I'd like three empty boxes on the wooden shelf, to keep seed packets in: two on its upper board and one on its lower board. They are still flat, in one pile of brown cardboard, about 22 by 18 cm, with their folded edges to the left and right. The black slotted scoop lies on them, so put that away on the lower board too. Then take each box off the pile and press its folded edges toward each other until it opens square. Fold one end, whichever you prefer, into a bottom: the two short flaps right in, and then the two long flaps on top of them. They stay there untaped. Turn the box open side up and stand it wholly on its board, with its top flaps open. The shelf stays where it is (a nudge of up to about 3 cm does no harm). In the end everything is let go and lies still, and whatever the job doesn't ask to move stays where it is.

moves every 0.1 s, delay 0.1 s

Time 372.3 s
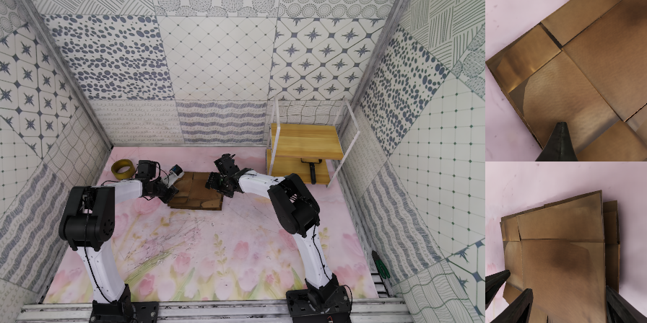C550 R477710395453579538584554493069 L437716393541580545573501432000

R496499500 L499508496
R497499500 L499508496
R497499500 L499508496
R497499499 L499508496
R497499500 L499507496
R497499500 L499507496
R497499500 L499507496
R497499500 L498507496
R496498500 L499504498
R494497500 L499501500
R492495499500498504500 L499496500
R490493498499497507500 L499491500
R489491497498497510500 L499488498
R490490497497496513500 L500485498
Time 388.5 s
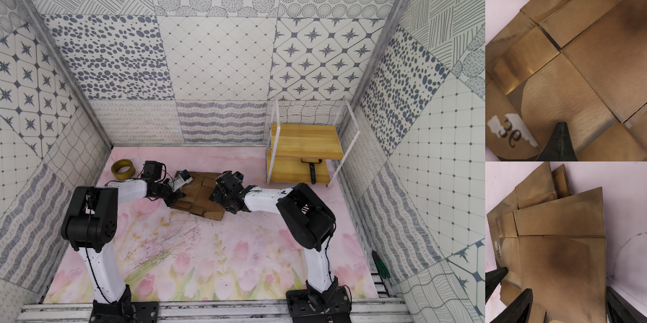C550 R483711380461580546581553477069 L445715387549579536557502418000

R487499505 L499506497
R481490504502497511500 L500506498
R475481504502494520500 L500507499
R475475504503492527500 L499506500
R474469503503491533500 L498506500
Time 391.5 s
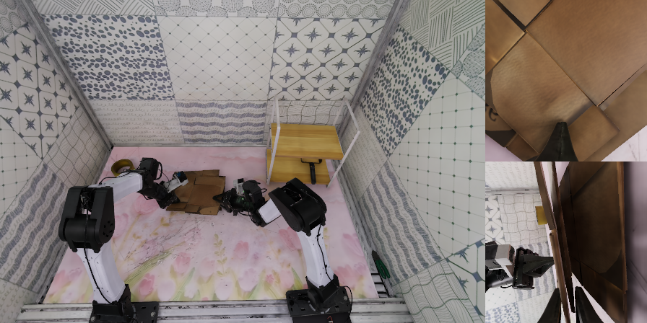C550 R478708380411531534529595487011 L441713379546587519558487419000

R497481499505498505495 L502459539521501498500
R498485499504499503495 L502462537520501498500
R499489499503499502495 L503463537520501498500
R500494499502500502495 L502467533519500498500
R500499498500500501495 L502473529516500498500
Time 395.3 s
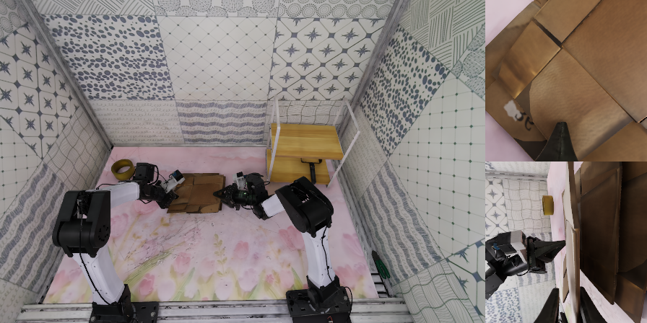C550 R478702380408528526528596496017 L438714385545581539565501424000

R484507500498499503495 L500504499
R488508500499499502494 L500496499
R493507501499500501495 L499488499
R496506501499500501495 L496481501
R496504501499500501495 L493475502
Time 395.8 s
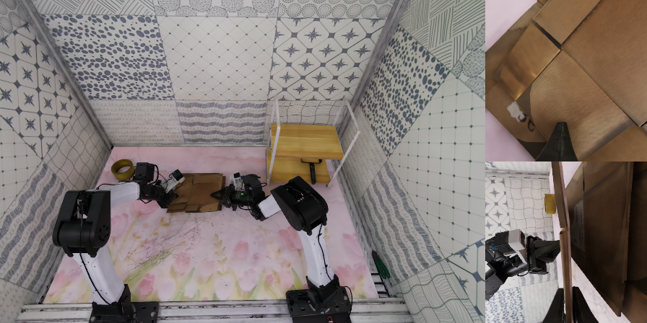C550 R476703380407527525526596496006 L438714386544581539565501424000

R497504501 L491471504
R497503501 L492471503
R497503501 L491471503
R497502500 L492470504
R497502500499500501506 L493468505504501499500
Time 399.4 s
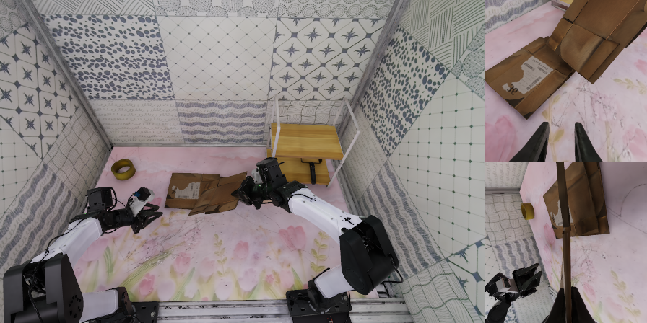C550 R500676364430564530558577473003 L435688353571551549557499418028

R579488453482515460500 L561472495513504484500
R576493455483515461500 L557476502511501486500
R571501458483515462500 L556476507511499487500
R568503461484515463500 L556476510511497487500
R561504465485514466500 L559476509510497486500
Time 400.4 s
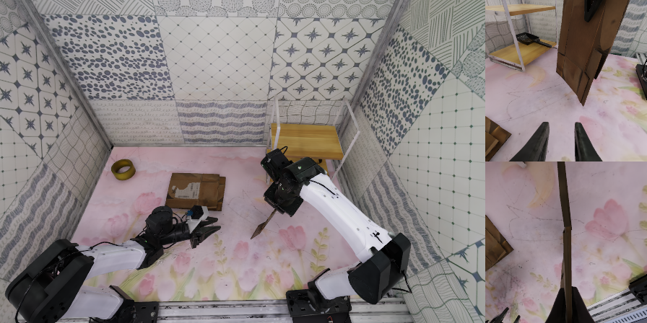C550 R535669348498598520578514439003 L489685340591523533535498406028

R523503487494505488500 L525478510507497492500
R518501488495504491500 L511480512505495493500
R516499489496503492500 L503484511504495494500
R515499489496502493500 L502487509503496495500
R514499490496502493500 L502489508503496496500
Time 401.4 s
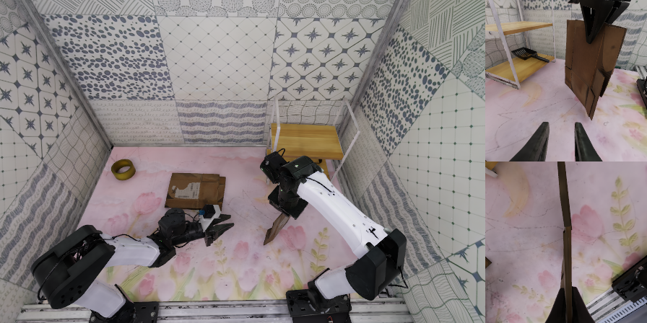C550 R541671345511598514575501434003 L497681342592514536536501407028

hold
hold
hold
hold
R499502501 L512500491500497499516
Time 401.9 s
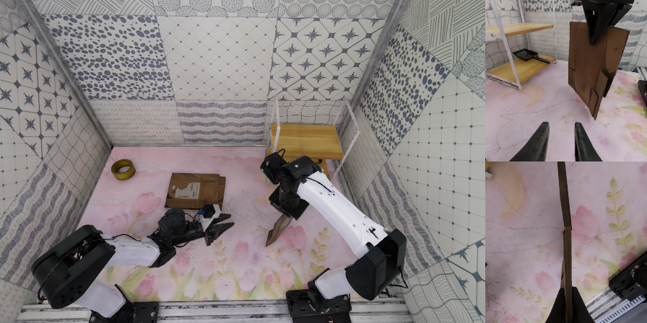C550 R542671344512598513575499434003 L497680343592514537537501407028

R499504501 L524498483501494498516
R499507501500499501500 L535497476501490496509
R500509502 L537496478502485495500
R500511501 L537494483502480494500
R501512501499499502500 L538489486503477493500
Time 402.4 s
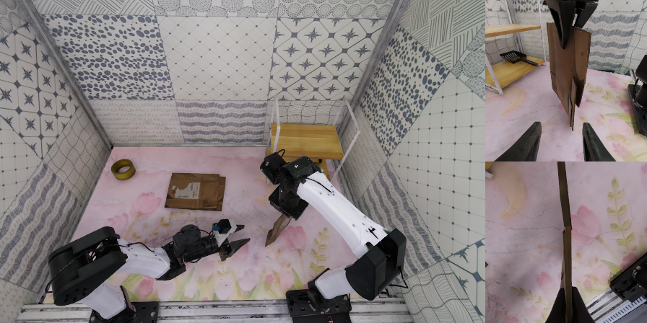C550 R542671344512598513575500434003 L511681330592512538538501408044

R500510500 L539486486504475492500
R500507500 L540486485503474491500
R499504499 L532490489503475493500
R499504499 L523493494502477494500
R499504498 L520496518501482496500
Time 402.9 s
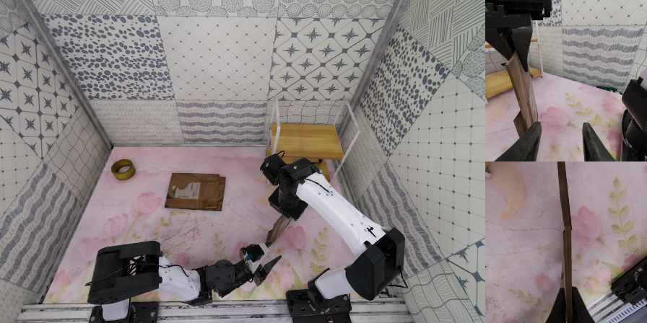C550 R542673345512598513575500434003 L533678316584503555555501416044

R499504498 L524498537501487498500
R499503498 L511501546500491500500
R499501498 L495506544500495503500
L479512536500499505500
L473513530500501505500
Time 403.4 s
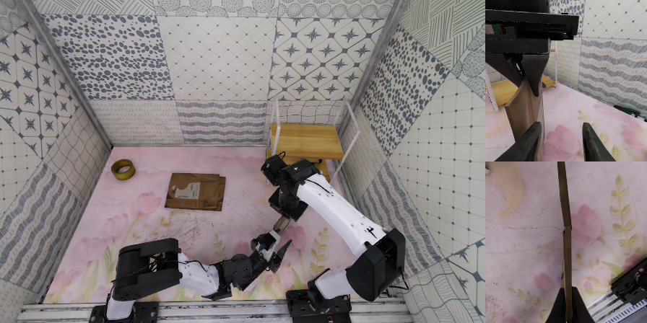C550 R542674345510599513576501435003 L539675329574497567567499426044

L476510520500502504500
R502501496 L481502515
R503501494497500498500 L488502510
R504501493497500498500 L489508508
R504501494497500498500 L491520507
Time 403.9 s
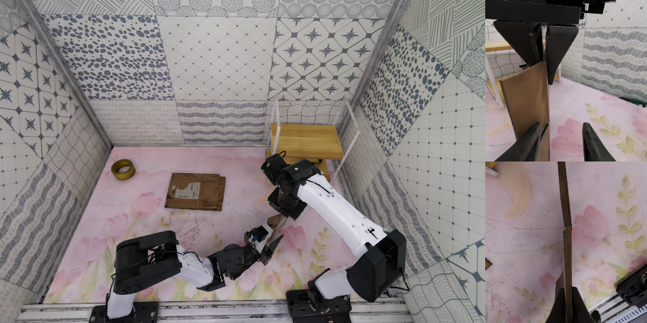C550 R541674346508598515576504435003 L535680333577500564564501423044

R504501495497500498500 L492532506
R503500496 L495539505499497502500
R502500497 L496541504499496504500
R501499498 L498541507497492508495
L498541511496488511495
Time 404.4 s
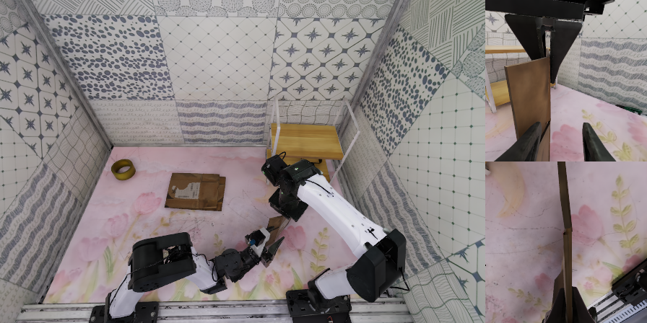C550 R542674344511599513576500434003 L536681332577489563563496422043

R497499501 L495539512495487513494
R495499503 L492540512495488514494
R495499503 L492540511495491515494
R495499503 L492540509495494515494
R495499503 L493540508496495515494
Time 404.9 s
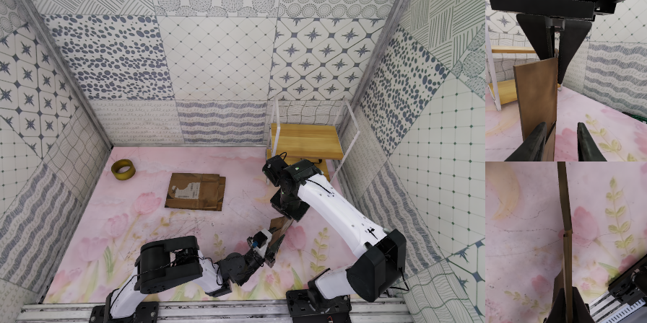C550 R543674344513598512575498434003 L537682333572488569569494428032

R495499503 L494540507496496515494
R495499503 L495538506496497514494
R496499502 L496537505496498514494
R496499502 L497537504496499515494
R496499502 L498537503496499515494
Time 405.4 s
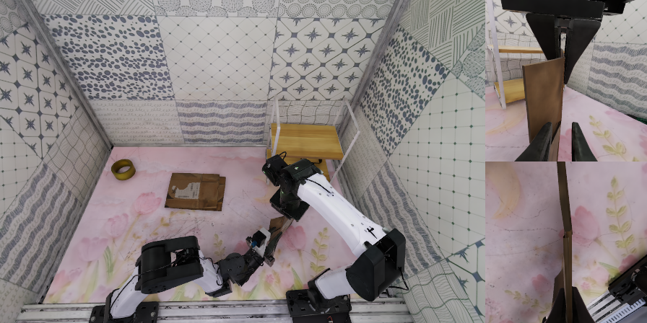C550 R543674344512599512575498434003 L535682335569488571571493430021

R497499502 L498537502496500515494
R497499502 L499536501496501515494
R497499501 L500537501496501515494
R497499501 L501536500496502515495
R497500501 L501536499496503515495
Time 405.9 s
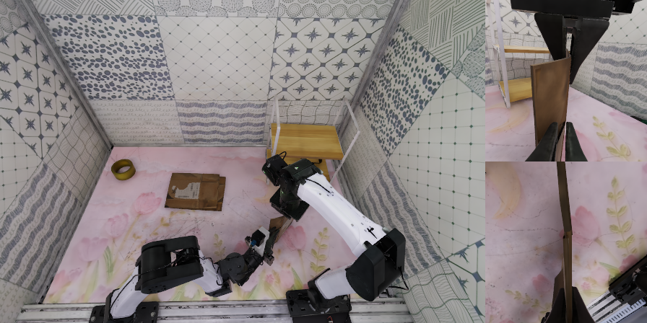C550 R543674344512599512575499434003 L534682336567488574573493432009

R497500501 L502536499496503515495
R497500501 L503536497496504515500
R498500501 L505536496496505515500
R498500501 L505536496496505515500
R498500501 L505536496496505515500
R498500501 L505536496496505515500
R498500501 L505536496496505515500
R498500500 L505536496496505515500
R498500500 L505536495496505515500
L505536496496505515500
L505536495496505515500
R500500500 L500500500500500500500
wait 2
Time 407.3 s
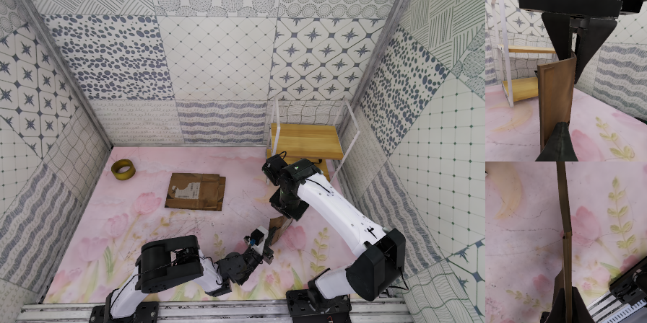C550 R543674345512599512575499434003 L533682337565488575575492434000

L502503499
L503503498
R502500498 L503503498
R503500498 L503503498
R503500498 L502500498500504504500
R502500498 L501493497499509509500
R502500498 L499488494498514514500
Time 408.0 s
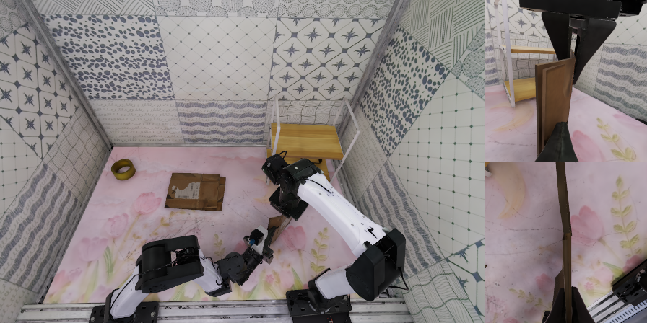C550 R542674345510599513575501434003 L533682337565488575575493434000

R502500498 L497487493497514515500
R503500499 L498489493498510509500
R507500500501500496500 L500489495499506503500
R508500501501500495500 L500488496501504499500
R507500502502500495500 L499488497501503498500
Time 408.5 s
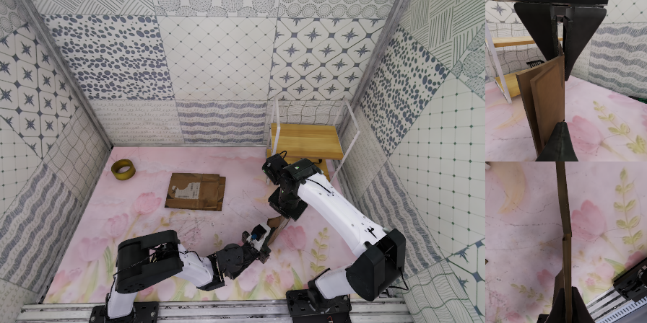C550 R541674344507599511575502434003 L533682336574502568567501426000

R506500502502500496500 L499487497501502498500
R505500502502500496500 L498487498501502497500
R505500502502501497500 L498487498501501497500
R505500503502501497500 L498487499501500496500
R505500502 L499486500502500496500
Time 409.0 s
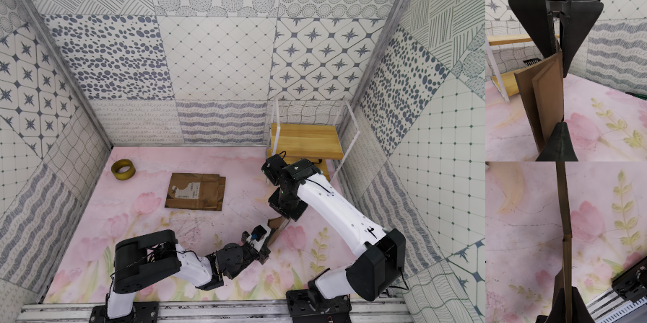C550 R541674344509599512576501435003 L533683335575504566566502425000

R504500502 L500486500502500495500
R503501501 L500485500502500495500
R502502501 L500485501502500495500
R501502501 L500486501502499495500
L500489501501499496500
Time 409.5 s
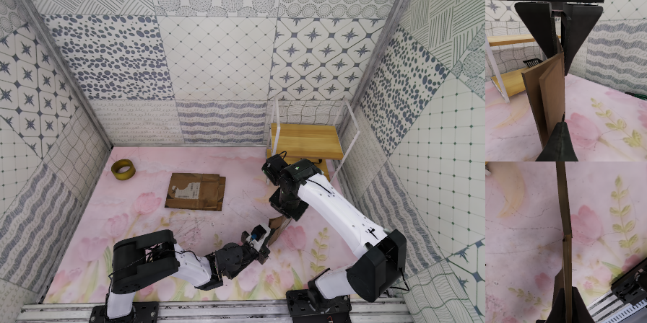C550 R542674345510599513576501434003 L532682335575504565565502424000

R500502500 L500493501501499497500
L501496500
L501497500
hold
hold
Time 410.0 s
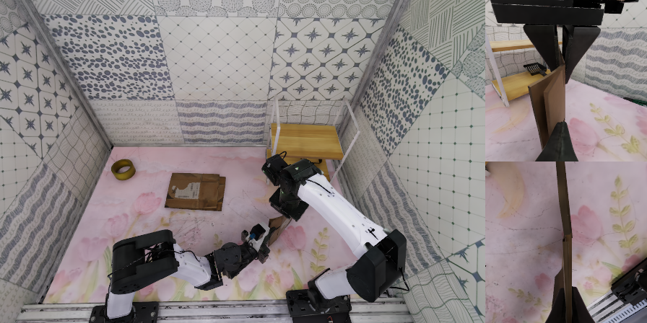C550 R542674345511599513575501434003 L532679335576500565565501424000

L500500501500500500540
L499500502500500500540
R500501498 L497500505500499500529
R502502495497499499500 L495500508500498500507
R502501495497499499500 L495500508
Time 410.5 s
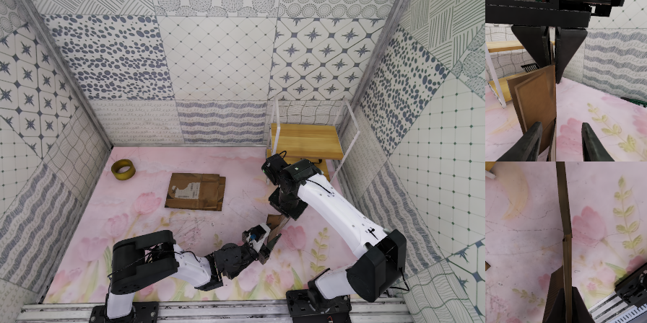C550 R541674346510598515575503434003 L533679334577500564564501423044

R502501495497499499500 L495501508
R502501495497499499500 L495501507
R502501496497499499500 L496501506
R502501496497499499500 L496501506
R501501496 L496501506
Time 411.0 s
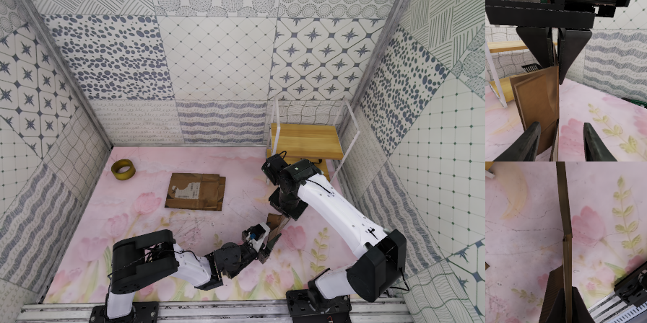C550 R542674345510598514575502434003 L533679335576500564564501424046

R500501497 L496501505
R500501498 L497501504
L498501502
L499502500
R497500502 L501501497
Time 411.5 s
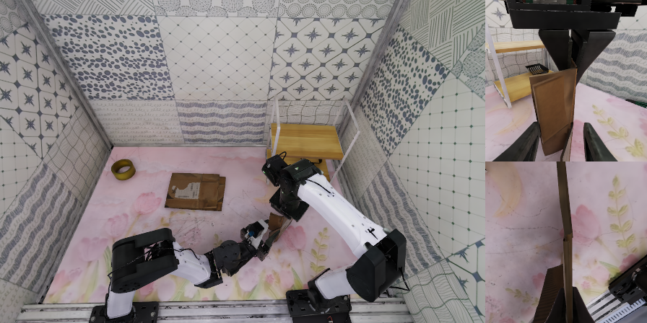C550 R543674344512599511576499435003 L531679337575500566566500425046

R496500505 L502502494
R495500506503501502500 L502502495
R496500505502501502500 L501502496
R496500505502501502500 L502501496
R496500505503501502500 L502501497
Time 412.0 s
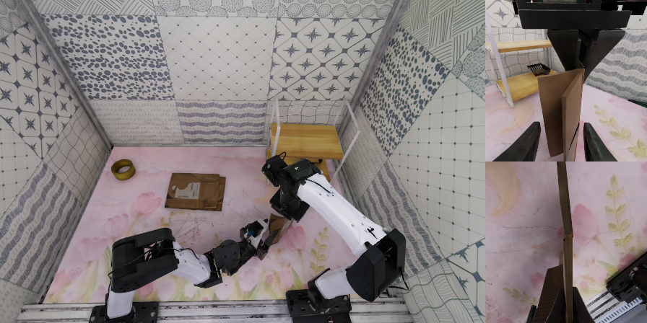C550 R543674343512599511576498435003 L531679337574500567567501426046

R496500505502500502500 L502500497
R496500505502500502500 L501500497
R497500505502501502500 L501500498
R497500504
R497500503
R498500503
R498500503
R498500503 L496501496
R499500503 L491501492
R499500502 L488501486
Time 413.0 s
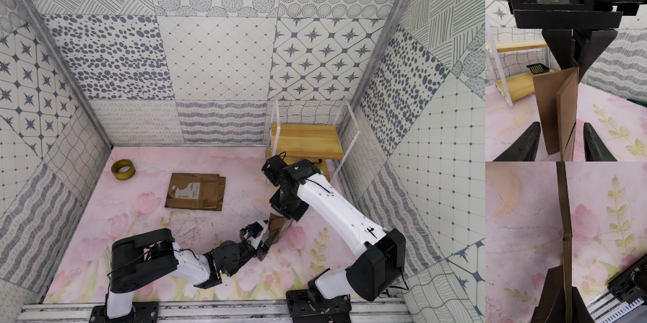C550 R543674344512599511576498435003 L531679337575500567567501425046

R499500502 L487498483
L491496489
L494496497
L497496503
L497498504
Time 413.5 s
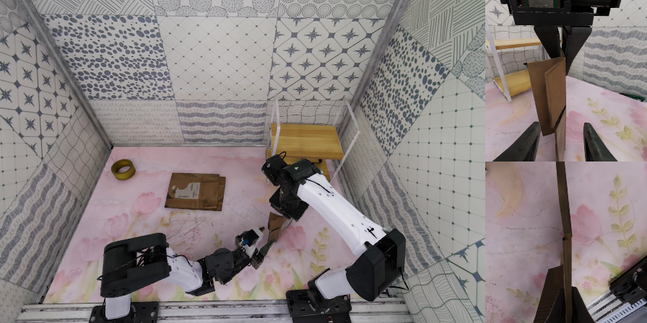C550 R542674344511599512576500434003 L528680331576501564564501424046

L498499503
L498499503
L498500503
L499500502
L499501502
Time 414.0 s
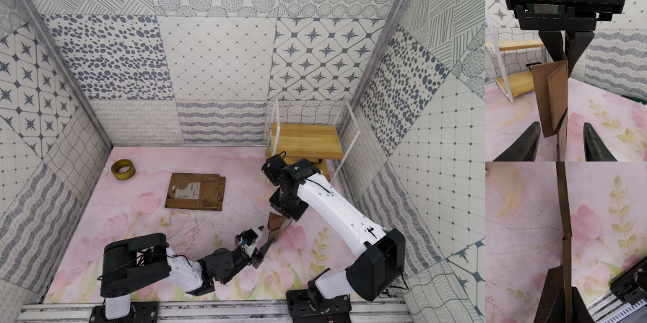C550 R542674344511599512576500434003 L527679331575500566566500425046

L500502501
L500502501
L500502500
L500502500
L500502500
L500502500
L500502500
L501502500
L502511499
L503520499
L505532501
L507539503
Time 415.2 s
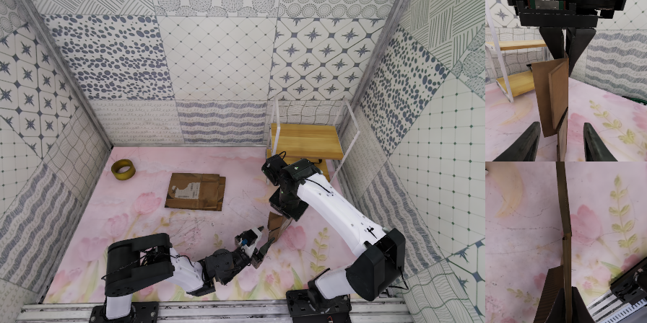C550 R542674345511599512575500434003 L527681331575500566566500425046

L511530507500500500495
L516516511500501498495
L519500514501498496494
L519495514501494496494
L515499508500493498494
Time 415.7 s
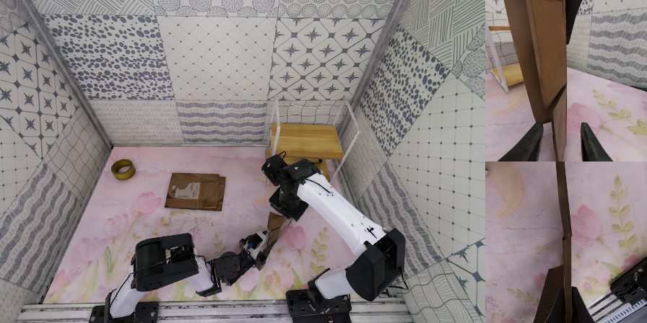C550 R542674345511599512575500434003 L531691334574501567567501426039

L510505505499493500494
L505509501499495502494
L504511500499497503494
L503510500499498503494
L504509500499499503494
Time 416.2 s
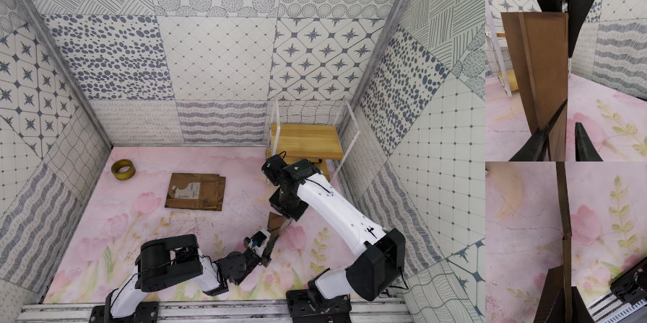C550 R542674345511599512575500434003 L534690336570498572572500430028

L504509499499500502494
L505509499499500502494
L504508498499500502494
L503505499499500502494
L501502499499501501494
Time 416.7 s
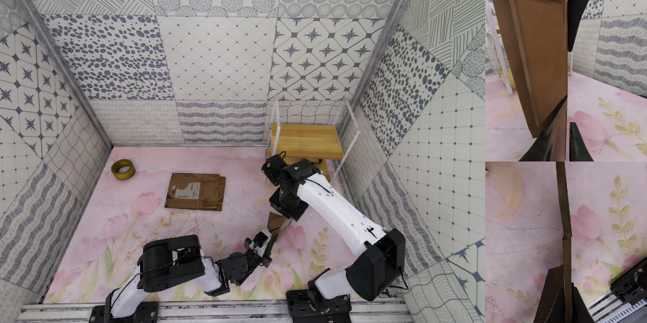C550 R542674345511599512575500434003 L534691336568499573573500432017

L502502498500501501494
L502502498500502501495
L503502497500503501495
L504502496500503501495
L504502496499503500495
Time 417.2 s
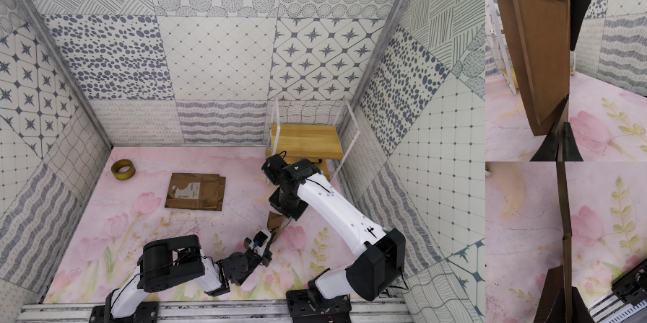C550 R542674345510599513575501434003 L534691337567500574574501433004

R502500496 L501502498
R502500496 L501501498
R502500496 L501501498
R502500496 L501501498499501499507
R503497496497500499527 L501501499
R503495495496500500527 L501501499
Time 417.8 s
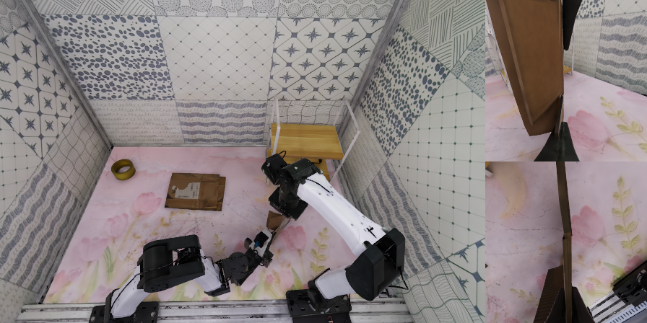C550 R542674345510599513575501434008 L534691336568500573573502432001

R496494497496501501516
R487492500498501503500 L499501501
R482492502499501503500 L498502501
R481493503499501503500 L498502501
R478496511501501502509 L498501501
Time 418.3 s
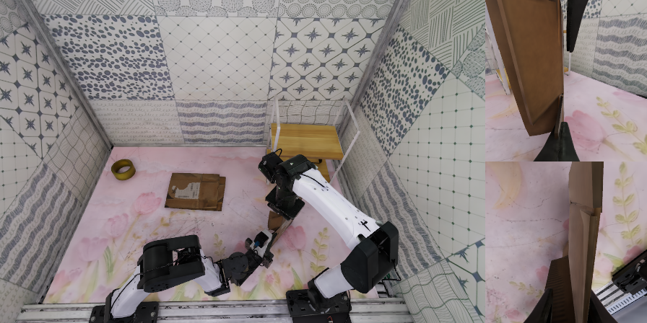C550 R538674344508600506575498434029 L535691336570500572572500430002

R475499518502501502509 L498502502
R474503521503500502510 L498501501
R475506521503499502506 L498501501
R482503517504500502500 L499501501
R488499513505500502500
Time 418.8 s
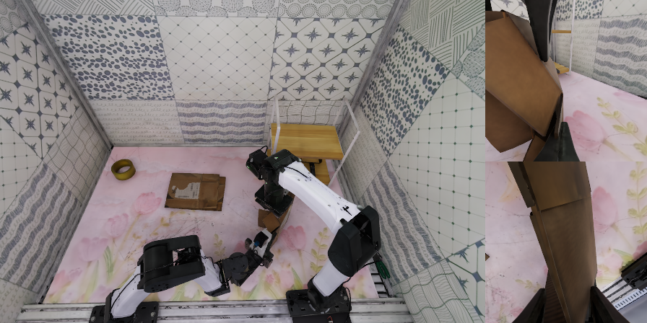C550 R531677348508600502575495434043 L535691336569500573573499431002

R491497510505500503500
R493495509505500503500
R493495509505500503500
R493495509505500503500
R494495508505500502500
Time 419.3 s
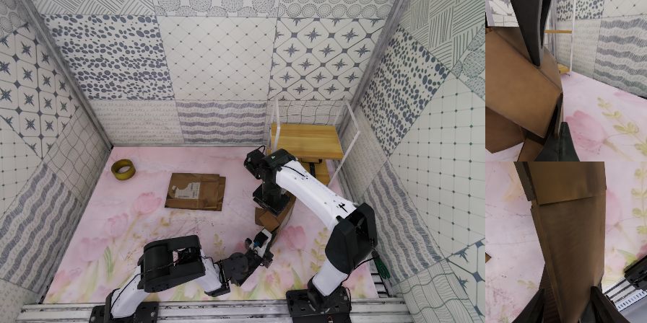C550 R529677349508600502575495434043 L535691336569499573573499431002

R496496507504500502500
R498497504
R501498502
R502499500
R502499499
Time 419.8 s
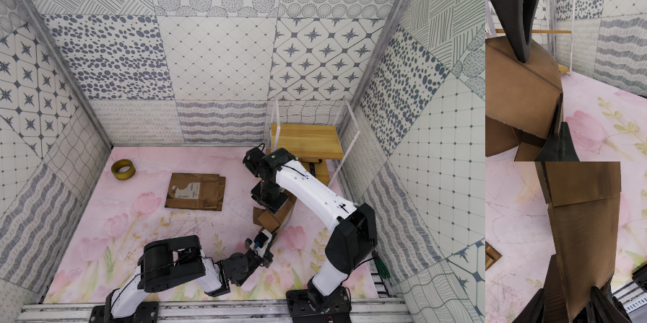C550 R527676351505600506575500434043 L535691336569499573573500431002

R503499499
R503499499
R503499499
R502499499
R502499499
R502499499
R502499499
R509501501502499498519 L499501501500500501504
R516502502503497497519
R527507505505498497540
R535513507506498496530
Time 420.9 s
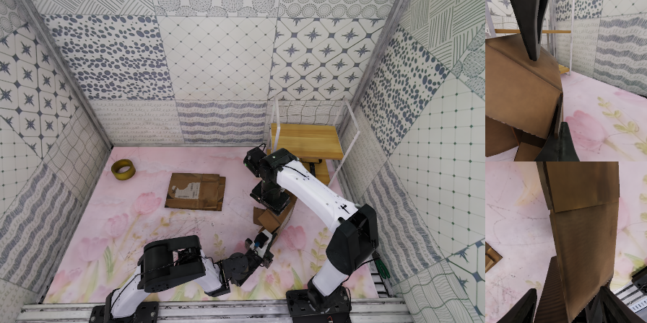C550 R529676352506599508575501434068 L535691336569500573573501431002

R533519506506499496516
R525522504506499497500
R514524503504498498500
R507526503503498499500
R501526505
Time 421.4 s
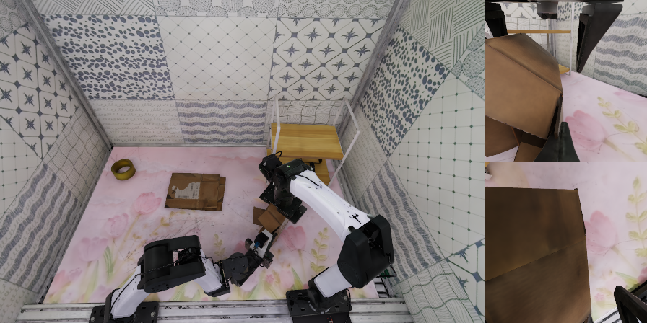C550 R540683352511599513575501433091 L535691336569500573573501431002

R498527506
R493527509
R490529511
R490533510
R491537508
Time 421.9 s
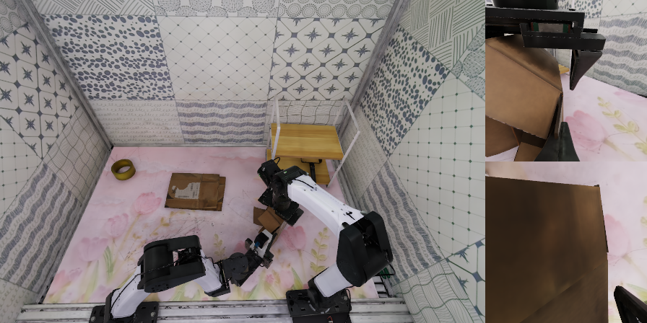C550 R539691355510598516575503434091 L535691336569500572572501431002

R494536503
R497535499498500499500
R501529496497500498500
R501526494496500498500
R502519492495500498500
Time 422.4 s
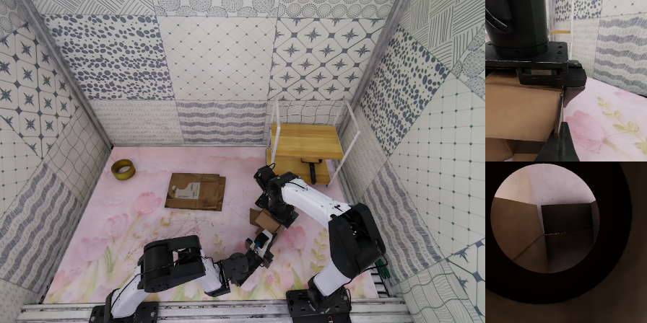C550 R538699357510598516575503434091 L535691336569499572572501431002

R503515490495500498500
R503508484490499500500
R502501480486498503500
R500493478479497510500
R497485480475496515500
R495484487474497519500
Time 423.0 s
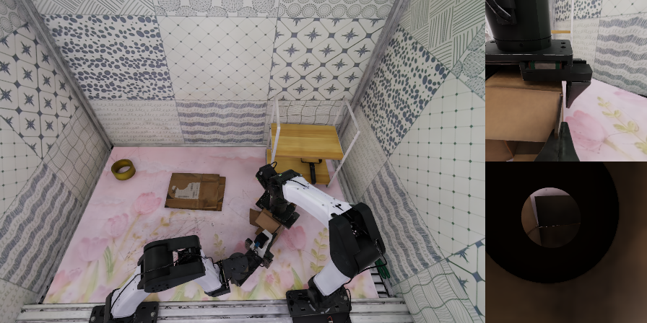C550 R538697355506600508575501434091 L535691336569500572572501431002

R494487487473496520500
R495495489478497516500
R496499491483498512500
R496502490488498508500 L500500500499500500517
R495503491491498506500 L500500500500500499517
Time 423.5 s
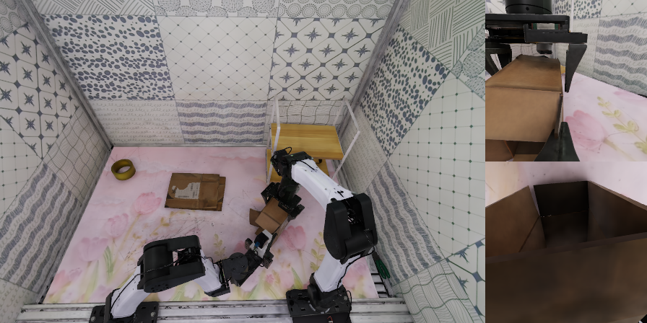C550 R539692356489599489574501433091 L535692336569501572572501431004

R496503491493498504500 L501497500500500498512
R496503492494499503500 L504483501502500493500
R497504493494499503500 L504481502502500492500
R497504493494499502500 L504482502502500492500
R498504495495499502494 L504482502502500492500
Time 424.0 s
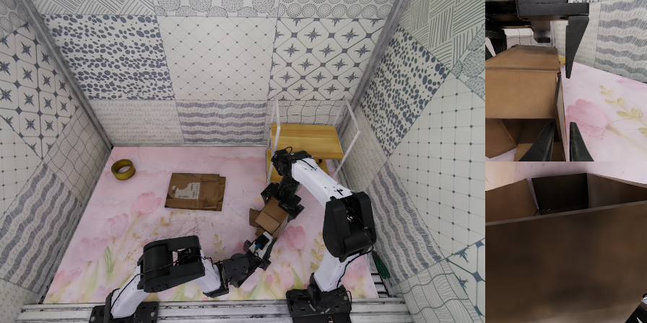C550 R538692355486598485575500434091 L534696335569506572572504431018

R499502496497500501494 L503486501502500494500
R500500498499500501488 L501492500501500497500
R500500499500500500488 L500498500
R500500499500500500488
R500500500500500500494
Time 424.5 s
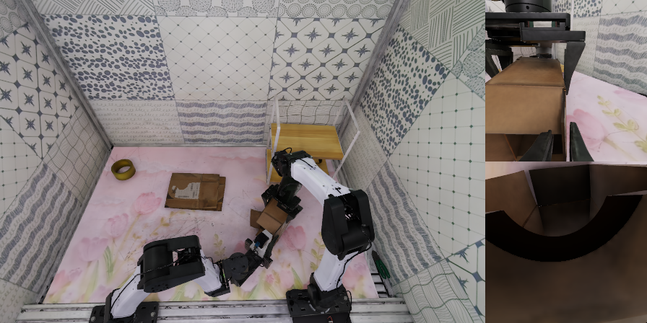C550 R538693354485597481576499434083 L535692336569500572572501431018

R500500500500500500494
R500500500500500500494
R500500500500500500504
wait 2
R500500501501500500514
R500500501501500500509
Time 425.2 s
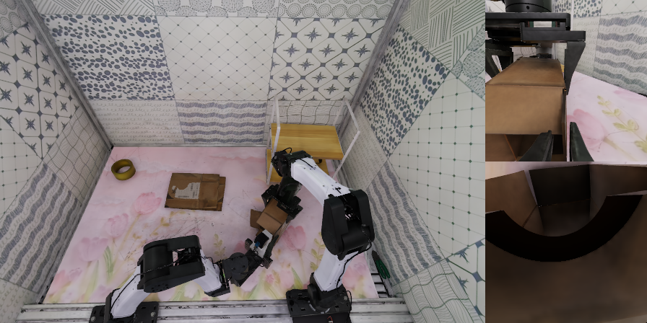C550 R538693354485597481576499434084 L535692336569500572572501431018

R502503507508502494507
R505506513515503488500
R505510514522504484500
R504510513526504481500
R502512511526503483500
